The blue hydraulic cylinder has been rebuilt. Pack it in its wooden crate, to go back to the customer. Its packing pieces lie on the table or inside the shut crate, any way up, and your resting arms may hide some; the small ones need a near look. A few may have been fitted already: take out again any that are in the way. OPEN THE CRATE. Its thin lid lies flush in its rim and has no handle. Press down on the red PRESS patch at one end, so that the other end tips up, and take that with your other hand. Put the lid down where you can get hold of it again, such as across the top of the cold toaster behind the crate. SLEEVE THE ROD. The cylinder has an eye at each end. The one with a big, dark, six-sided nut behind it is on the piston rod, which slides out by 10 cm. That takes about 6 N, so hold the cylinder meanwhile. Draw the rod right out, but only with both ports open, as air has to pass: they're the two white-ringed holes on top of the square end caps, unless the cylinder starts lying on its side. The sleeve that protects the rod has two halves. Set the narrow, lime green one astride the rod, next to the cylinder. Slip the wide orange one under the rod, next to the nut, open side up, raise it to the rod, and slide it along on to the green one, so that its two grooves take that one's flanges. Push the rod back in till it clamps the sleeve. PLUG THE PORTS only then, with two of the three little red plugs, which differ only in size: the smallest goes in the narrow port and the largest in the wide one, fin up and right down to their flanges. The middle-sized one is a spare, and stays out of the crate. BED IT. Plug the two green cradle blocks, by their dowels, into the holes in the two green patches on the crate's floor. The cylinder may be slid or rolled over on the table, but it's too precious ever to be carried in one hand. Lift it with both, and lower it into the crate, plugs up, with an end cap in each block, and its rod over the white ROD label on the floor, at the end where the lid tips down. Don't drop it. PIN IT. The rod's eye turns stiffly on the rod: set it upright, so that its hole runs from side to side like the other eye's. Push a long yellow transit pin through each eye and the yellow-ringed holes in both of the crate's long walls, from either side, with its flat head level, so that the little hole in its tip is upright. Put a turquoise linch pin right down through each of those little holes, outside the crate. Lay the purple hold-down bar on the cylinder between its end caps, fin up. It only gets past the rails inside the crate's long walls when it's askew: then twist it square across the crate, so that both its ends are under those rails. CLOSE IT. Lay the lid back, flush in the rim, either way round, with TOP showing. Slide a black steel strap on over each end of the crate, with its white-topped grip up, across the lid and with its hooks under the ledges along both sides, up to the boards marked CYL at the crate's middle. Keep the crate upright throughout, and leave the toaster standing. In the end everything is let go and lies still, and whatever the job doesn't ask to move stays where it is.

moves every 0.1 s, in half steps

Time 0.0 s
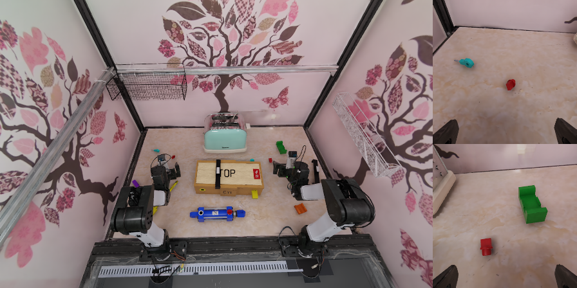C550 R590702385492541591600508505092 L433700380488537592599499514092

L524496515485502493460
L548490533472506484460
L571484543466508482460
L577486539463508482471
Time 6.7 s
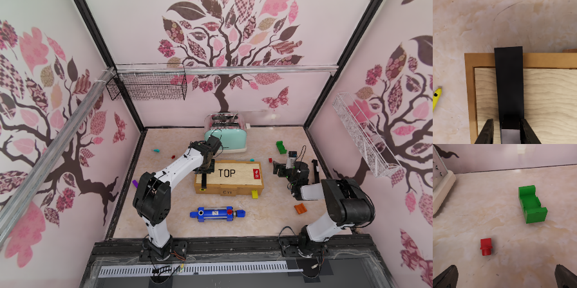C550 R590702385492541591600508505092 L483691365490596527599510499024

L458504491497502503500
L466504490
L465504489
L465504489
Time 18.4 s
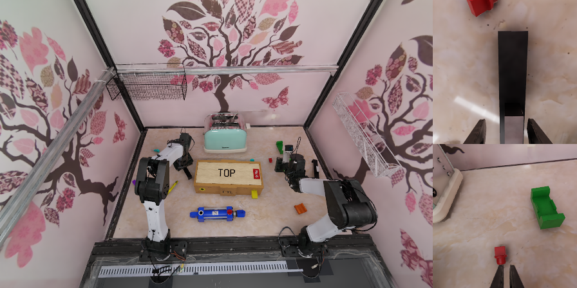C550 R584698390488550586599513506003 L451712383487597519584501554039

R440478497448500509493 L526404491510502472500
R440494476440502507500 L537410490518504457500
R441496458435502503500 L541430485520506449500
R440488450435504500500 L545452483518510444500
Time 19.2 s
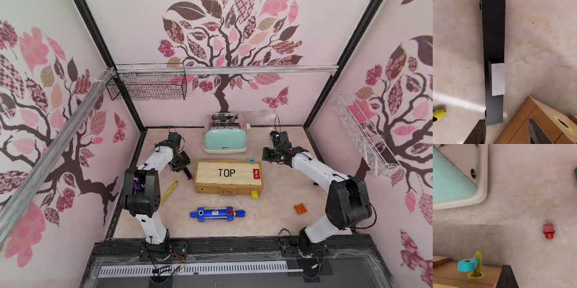C550 R563686386483581557598518503000 L457702377520595526578469554039

R468494439456504490500 L538444501526514459500
R472496427453506484500 L543444499529516456500
R480498439460506485500 L538450495525516461500
R479500428459504484500 L539442494528516461500
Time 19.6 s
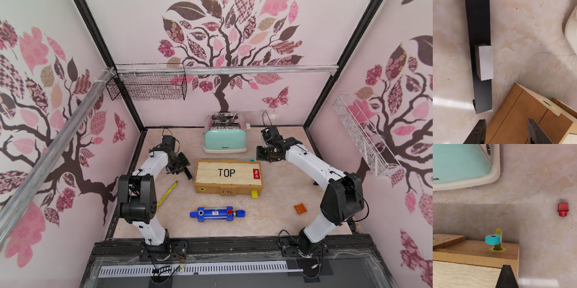C550 R555683379486589543599515501000 L460699375536588531573453550039

R484504413457506480500 L542436493530518458500
R492504428463506482500 L536442494528518463500
R491506420464502478500 L536436491532518462500
R499512411461502475500 L539432488535520459500
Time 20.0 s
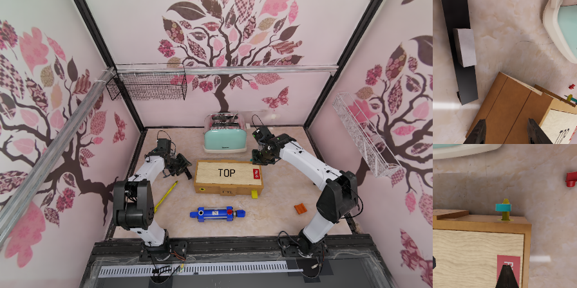C550 R551682369491595529600509500000 L463696372550579535566439544039

R505512423467502477500 L534436487532520464500
R508510444476502482500 L535428483535522461500
R516508469486504486500 L536422478540524458500
R517504486491506489500 L536420463541526454500
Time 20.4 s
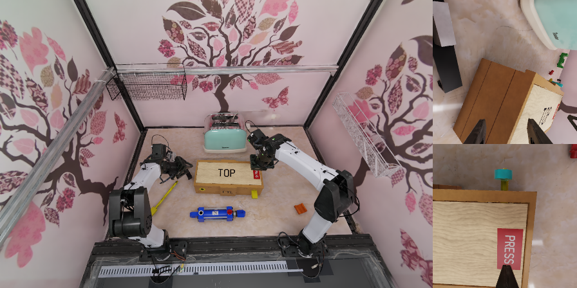C550 R550683362497598519600503500000 L465691367564566539556425536039

R514502493495504491500 L536414457545526452500
R512502495495504493500 L535414459546526455500
R509500495495502493500 L533420460543526461500
R508500496497502495500 L527426468538524467500
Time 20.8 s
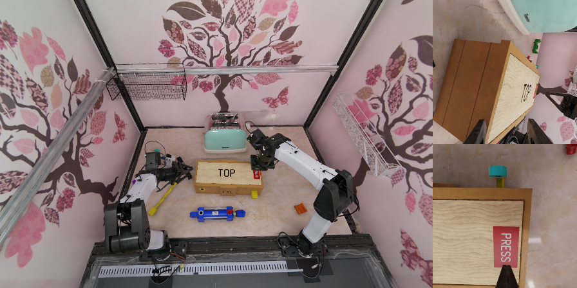C550 R551683361499598517600501499000 L468686360577548542542412523039

R505500497 L523434472536522473500
R504502498 L519440474533520476500
L519444474531518479500
L516448477530518483500
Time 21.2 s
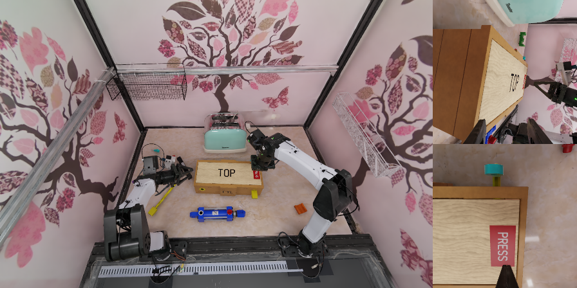C550 R551683361501599517600500498000 L469682357582538542535408516039

L515448479528516485500
L512452479527516483500
L512454476526516485500
L513456482524514486500
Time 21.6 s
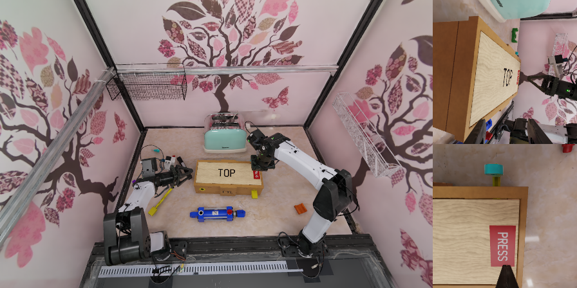C550 R551683361501599517600500498000 L470681355585532541530405511039

L512460486523512491500
L512462489522512492500
L509464492519510493500
L509466492518510494500
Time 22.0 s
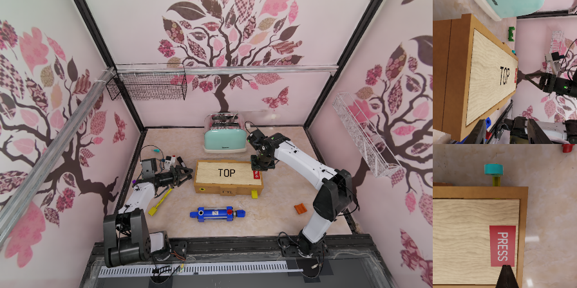C550 R551683361501599517600500498000 L470679354586530541529405508039

L509466492516510493500
L508472491515508494500
L505480494511506496500
L503490497507504498500
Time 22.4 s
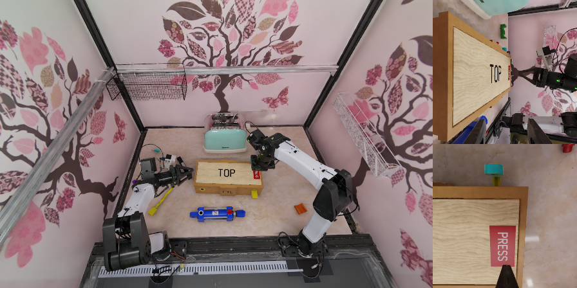C550 R551683361501599517600500498000 L471676353588525540527404501039

hold
hold
hold
L499504502
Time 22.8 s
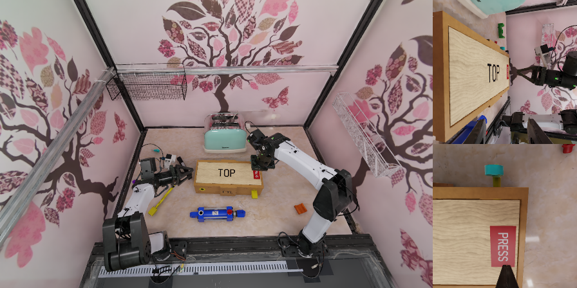C550 R551683361501599517600500498000 L471675353589524539526404500039

L499504502
L499504502
L499504502
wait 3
R498520499 L502504504
R497538500503502500500 L506504505
R498540499 L506502505
R503540497 L508504506
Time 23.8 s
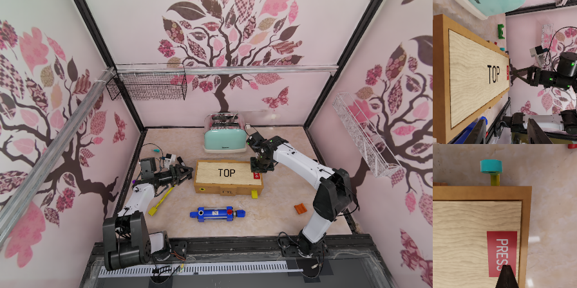C550 R551688361501599516600500498000 L471675354589524540527404499039

R500530500503500500500 L510506506
R501524498 L510506506
R501518498 L510506506
R501516498 L511506509
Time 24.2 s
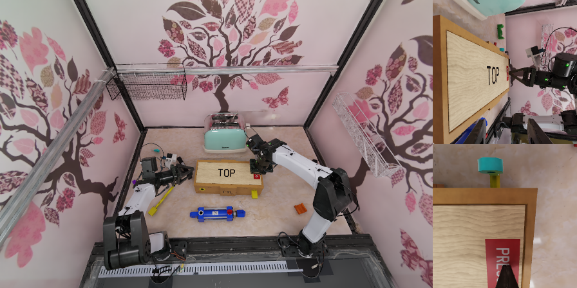C550 R551691361500599517600500498000 L472675354589524540526404498039

R503518497 L514508509
R504518495 L516508508
R504518495 L512506507
R503520497 L506504508
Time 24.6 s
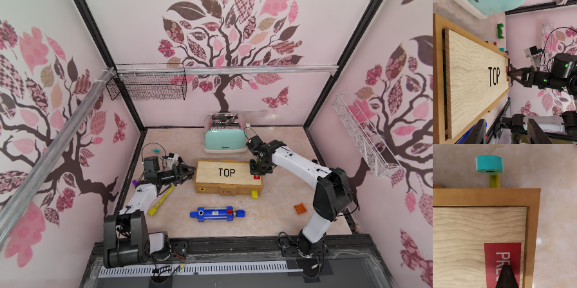C550 R551693361500598517600500498000 L474676355589524539526404498039

R503524497 L503504505
R503524497 L503506503
R503520497 L503504503
R503516497 L503504503
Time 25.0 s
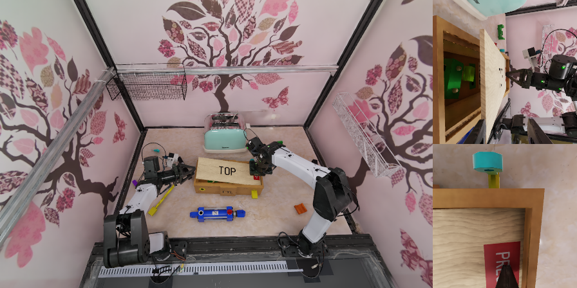C550 R551695361500598518600500498000 L474676355589524540526404499039

R503512497 L503504503
R504512495 L502504501
R504510495
R504506495
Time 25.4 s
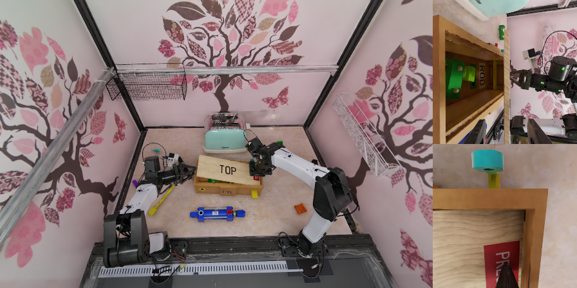C550 R551696361500598518600500498000 L474676356588525540527404500039

R504504495
R504504495
R504504495
R504504495
R504502495
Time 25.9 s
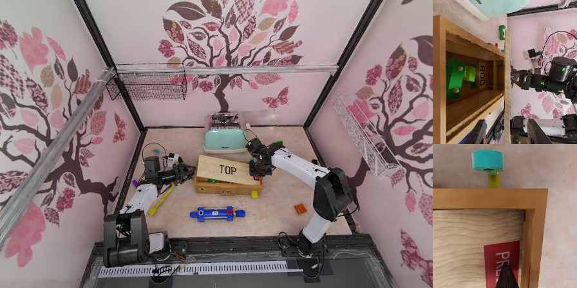C550 R551696361500598519600500498000 L474676356588525540527404500039

R504502495
R504502495
R504504495
R504502495
R503502497
R504502495 L512504505
R504502495 L519508511498500499500
R503502497 L527510515
R503502497 L526504519500498500500
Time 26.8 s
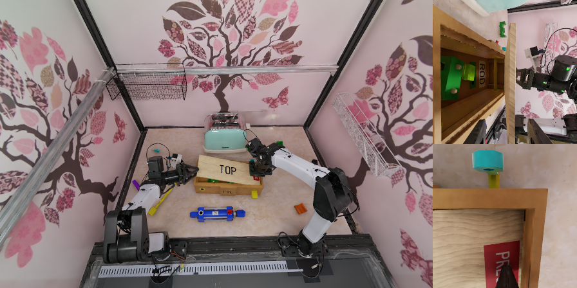C550 R551696361500598519600500498000 L478678356589525538526404501039

R504504495 L523500519
R504502495 L520496520504498501500
R503502497 L517498517
R503502497 L510498513
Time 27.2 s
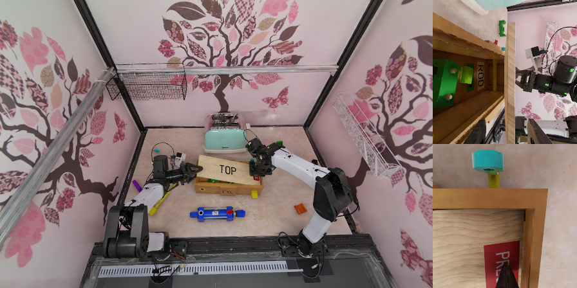C550 R551696361500598519600500498000 L482679358589525537527404500039

R503502497 L507498514
L507498514
L513502513
L513502513
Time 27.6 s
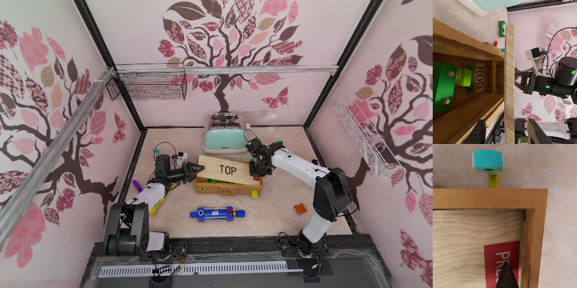C550 R551696361500598519600500498000 L484679359589525537527404500039

L508500512
L502498510
L499496507
L498496506
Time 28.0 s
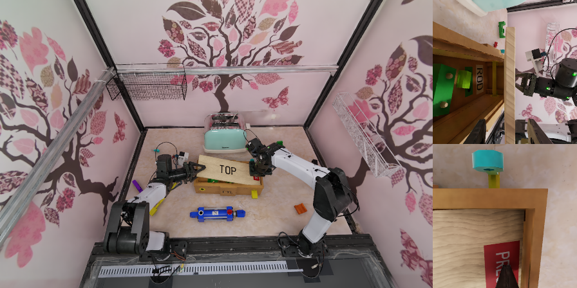C550 R551696361500598519600500498000 L485679359589525538527404500039

L498498506
L499498504
L497498503
hold
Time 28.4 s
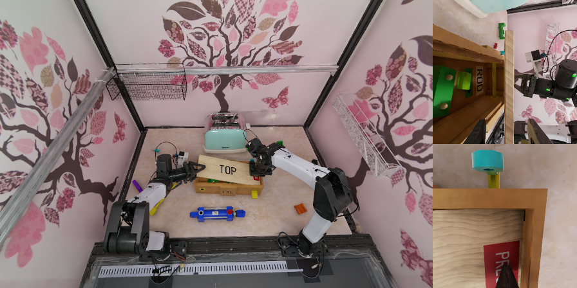C550 R551696361500598519600500498000 L485679360589525539527404500039

hold
hold
hold
L500500500501500498461
L500500500501500498461
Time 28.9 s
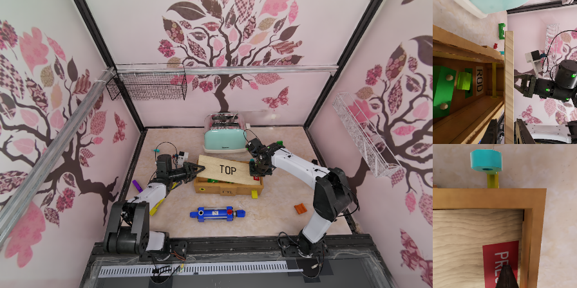C550 R551696361501598518600499498000 L485679360589525539527404500012

L500500500501500498483
L500500500498500499495
L500500500498500499495
L500500500498500499495
R500486497497500500500 L501492498
R501470493 L503486497
R500442494497498500500 L497472497495502491495
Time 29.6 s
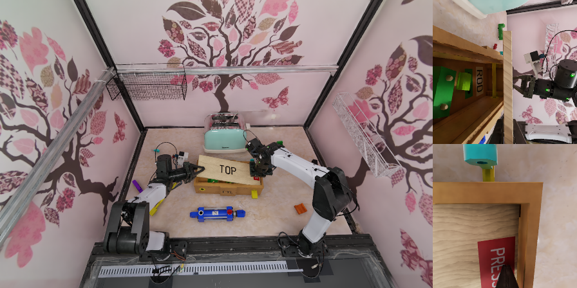C550 R553696359504599515600497498000 L485679360589525539526404500006

R494412498500496503500 L491458495496502483495
R471392504512482507500 L486438498499504476495
R450388500518470513500 L480420502506504468495
R441414490519462511500 L467428524511498475495
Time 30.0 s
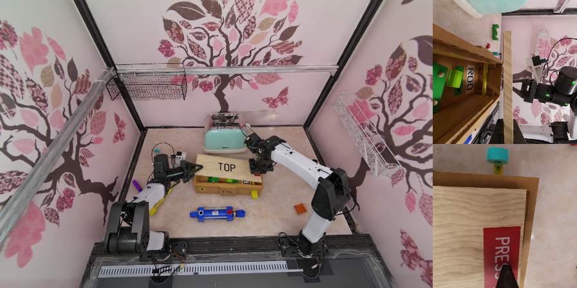C550 R550686359504599515600495505000 L482676361590518540517402508006

R439428488523460514500 L456446546513492485495
R445444488518464515500 L459452552513494490495
R446448486518466515500 L466442568516494493495
R446446483517466517500 L474430580518496494495
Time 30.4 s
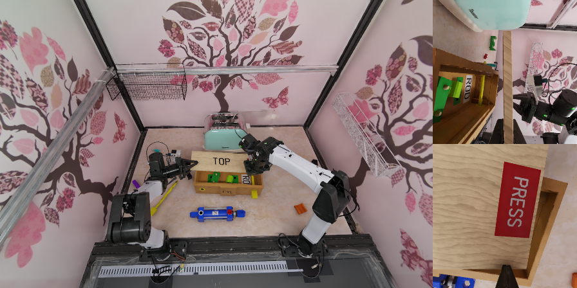C550 R543683356501598519597495522000 L476676368588515545511401512006

R448446485519468518500 L479428579519498495495
R446442483520466520500 L484432581518500497495
R446438486522468521500 L489444579513500497495
R447438489522470521500 L492450572510502498495
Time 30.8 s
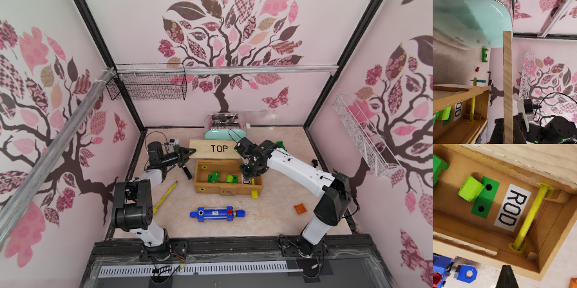C550 R538681351497598520593495537000 L474669382587512548509401508006

R445438488523470522500 L492450574510500498495
R443436487522468524500 L495452577508500496495
R447436489522470524500 L495458574507500498495
R457438495520478522500 L497460578507500498495
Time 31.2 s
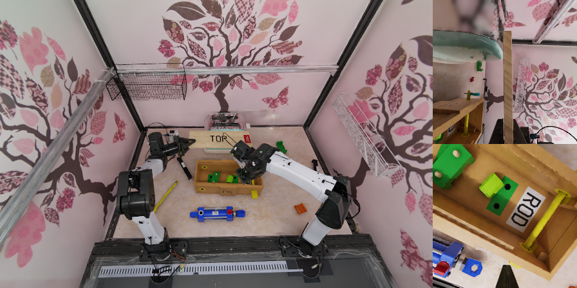C550 R533679347493597522587495550000 L472665394587509548507400507006

R468444504518488523500 L497460581507500498495
R477448509516494521500 L495462577505498497495
R478448510516496521500 L499466580505498497495
R478448510516496521500 L502468582
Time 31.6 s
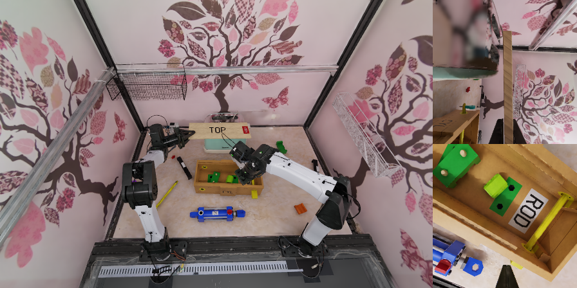C550 R532679347491597523585495552000 L471663406587507549505400506006

R478448510516496521500 L503468578505498497495
R481454507513496519500 L506472580505498497495
R485468506508498512500 L507476582504498495495
R489486504502498507500 L507476579505498497495
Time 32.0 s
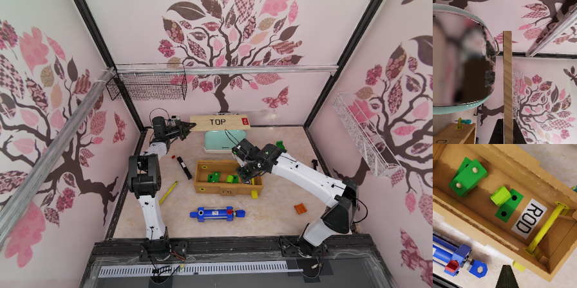C550 R530673348484594529585499553000 L472662420587505549503400506006

R491494505 L511482580507498495495
R493496505 L516484581507500495495
R497498503 L518484572509500495495
R500504503 L525490555508500496495
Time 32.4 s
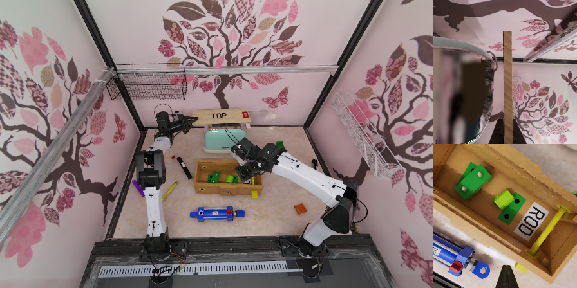C550 R529672348482594529584500554000 L473664432587502549500400505006

R502508501 L532492537508502496495
R502506501 L537488515511504499495
R502506501 L538486498514506499495
R500506500 L532492490514504502495
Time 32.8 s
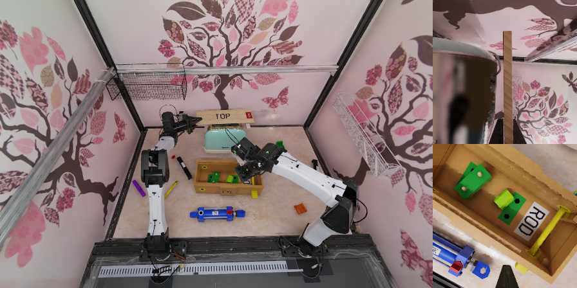C550 R529672348482594529584500554000 L479667434588502547499400506006

R500506500 L523500491513502500495
L516504493512502502495
L508500496513500500495
L506498500513500500495
